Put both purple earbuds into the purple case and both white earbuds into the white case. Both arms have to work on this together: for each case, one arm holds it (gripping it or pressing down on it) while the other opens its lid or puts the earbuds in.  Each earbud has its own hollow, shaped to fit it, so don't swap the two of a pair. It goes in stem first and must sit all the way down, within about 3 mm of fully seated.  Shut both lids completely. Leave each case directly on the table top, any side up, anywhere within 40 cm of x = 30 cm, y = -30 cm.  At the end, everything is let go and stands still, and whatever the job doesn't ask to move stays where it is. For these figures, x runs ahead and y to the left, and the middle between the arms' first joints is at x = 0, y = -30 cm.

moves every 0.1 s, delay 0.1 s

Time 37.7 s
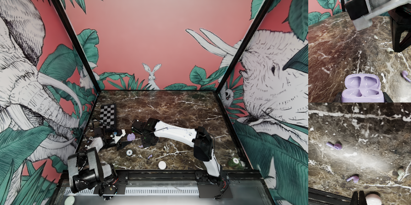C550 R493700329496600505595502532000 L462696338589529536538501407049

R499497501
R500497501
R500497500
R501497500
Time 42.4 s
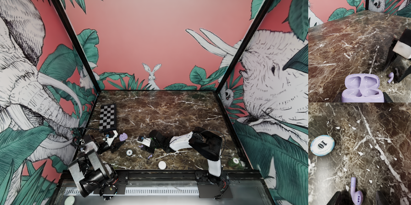C550 R479720334426566515521501598043 L450696339576529558560501420049

R500503497
R500503497
R500503497
R500503497
R501503498
R501503499
R502503500
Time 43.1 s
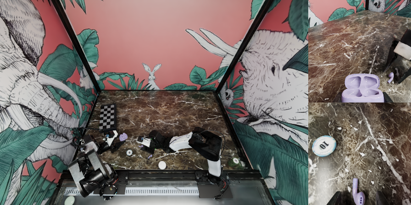C550 R478720333426565515520501598043 L450696339576529558560501420049

R502503500
R502503500
R502503500
R502503500
R502502499
R501502499
R501502499
R501502499
R501502499
R501502499
R501502499
R501502499
R501502499
R501502499499500499495
R501502499499500499495
R501502500499500499494
R502502501500500499494
R502502501500501499494
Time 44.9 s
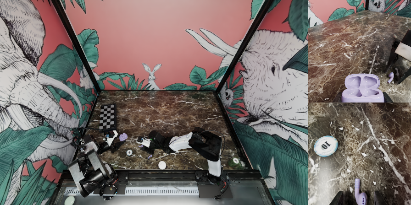C550 R478720333426565514519501598035 L450696339576529558560501420049

R503502502500501499494
R503502503500501499494
R503502504500501499494
R504502505500502499494
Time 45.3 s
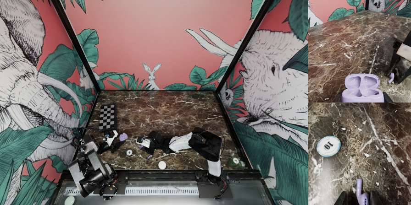C550 R478720332425565513518501598027 L450696339576529558560501420049

R504502506500502499494
R504502506500502499494
R504502506500502499494
R503502504500502499494
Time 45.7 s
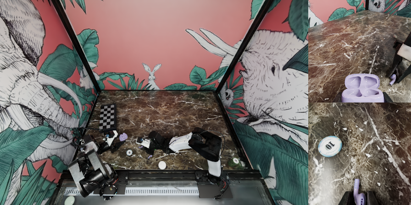C550 R477720331425565513518502598020 L450696339576529558560501420049

R503502504500502499494
R503502505500502499494
R503502505500502499495
R503502504500502499495
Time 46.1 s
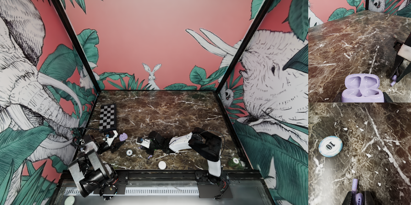C550 R477720331425565513518502598014 L450696339576529558560501420049

R503502504500502499495
R503502504500502499507
R503502505
R503502504
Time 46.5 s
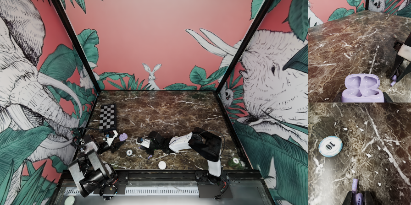C550 R477720331425565513518502598014 L450696339576529558560501420049

R503502504
R503502504
R503502504
R503502504
R503502503
R502502502
R502502501
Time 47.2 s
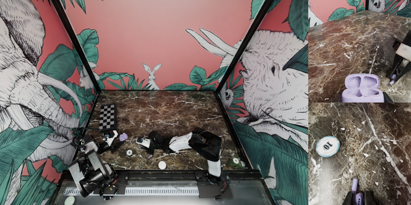C550 R478720332425565514519502598014 L450696339576529558560501420049

R502502501
R502502500
R502502501
R502502500
R503490500498500498500 L503500499500501500490
R505478499496501496500 L506500497499503500490
R515474495485503491500 L520500488496512498490
R524472489475505488500 L532500479493521495490
R529469482467507487500 L541499474491528494490
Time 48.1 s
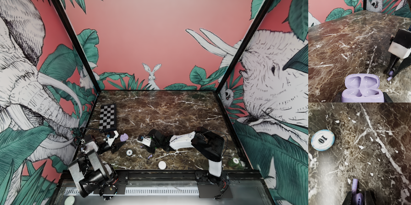C550 R484720334436576511526508596014 L454697336582529550553497415049

R530466476462508488500 L540496474492530494490
R529461472459509489500 L540499479494529496490
R528457472458511490500 L538503484495527497490
R525450474458513491500 L540508491496525498490
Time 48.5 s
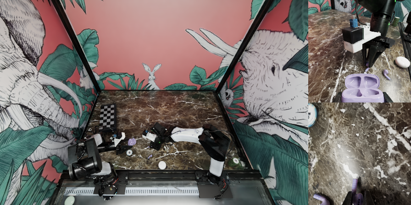C550 R498717331454588490546533582014 L468697329595527518522487403049

R524446475458514492500 L541511499498524499490
R521444477458516493500 L547511505499522498490
R520445478457517493500 L552509510500520496490
R516449479458517494500 L554504508500518494490
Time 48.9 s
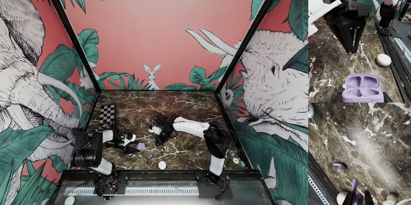C550 R508706330463587467567550555014 L483702324595527488492483402049

R512450480460517495500 L554499507500516493490
R505453481466515497500 L548493504500513492490
R498455484470513500500 L544490502499512492490
R489469486479509503500 L530490504499507493490
